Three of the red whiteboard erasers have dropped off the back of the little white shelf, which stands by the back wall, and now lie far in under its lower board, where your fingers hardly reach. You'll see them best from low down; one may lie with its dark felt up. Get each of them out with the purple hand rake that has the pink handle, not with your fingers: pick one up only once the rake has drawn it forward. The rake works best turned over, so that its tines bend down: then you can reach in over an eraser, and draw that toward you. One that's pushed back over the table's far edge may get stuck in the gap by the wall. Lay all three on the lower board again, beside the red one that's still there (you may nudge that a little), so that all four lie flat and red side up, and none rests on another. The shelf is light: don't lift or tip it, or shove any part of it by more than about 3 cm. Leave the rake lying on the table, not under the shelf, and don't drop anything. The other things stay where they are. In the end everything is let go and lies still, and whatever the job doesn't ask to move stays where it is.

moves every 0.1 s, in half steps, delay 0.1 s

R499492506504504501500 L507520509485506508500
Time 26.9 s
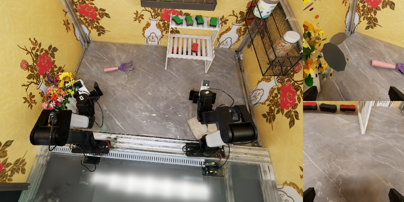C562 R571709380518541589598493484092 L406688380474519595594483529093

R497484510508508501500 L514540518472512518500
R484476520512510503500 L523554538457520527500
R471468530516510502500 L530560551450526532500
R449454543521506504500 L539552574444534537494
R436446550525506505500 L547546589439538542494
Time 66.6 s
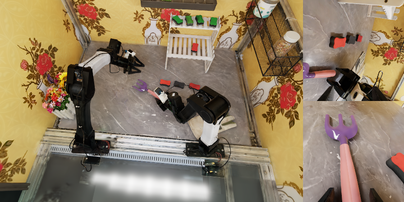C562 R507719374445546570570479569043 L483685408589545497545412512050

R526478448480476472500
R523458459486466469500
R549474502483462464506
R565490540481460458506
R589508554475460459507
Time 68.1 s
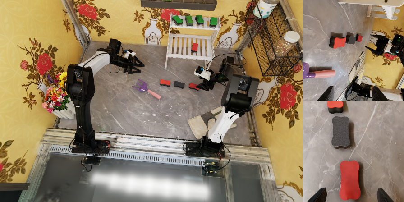C562 R575708391439574529536493593063 L483685408589545497545412512050

R521508477490490519500
R500502482492490515500
R490500485494492513500
R484500488494494513500
R482502486493494511500
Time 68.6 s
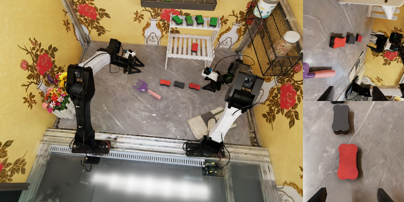C562 R579709390435571526533496594063 L483685408589545497545412512050

R484502488493496511500
R484504488493496511500
R489504489493496509500
R491502493495498507500
R496498497
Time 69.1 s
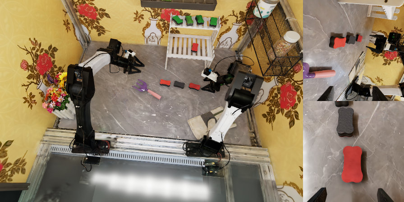C562 R578710388432569523531500595063 L483685408589545497545412512050

R498496498
hold
hold
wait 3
R500522516504502498500
R498546531507506495500
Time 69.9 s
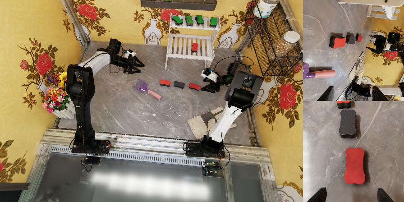C562 R577709388431569522531500595063 L483685408589545497545412512050

R488562530506506497500
R474570519
R464562504496502502495
R464548498494498503495
R476532499
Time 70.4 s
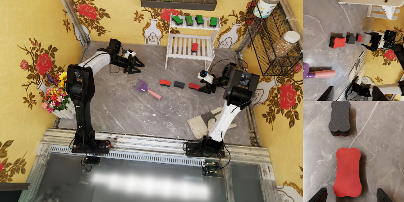C562 R573718391432569524532498595059 L483685408589545497545412512050

R486522498
R493516495
R495514495
R495514495
R495514493
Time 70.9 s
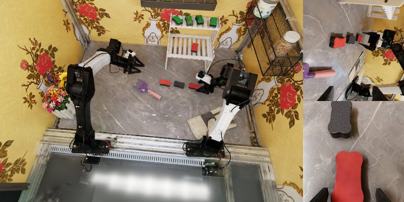C562 R572720392432569524531498595059 L483685408589545497545412512050

R495512493
R495510495
R496504499
hold
hold
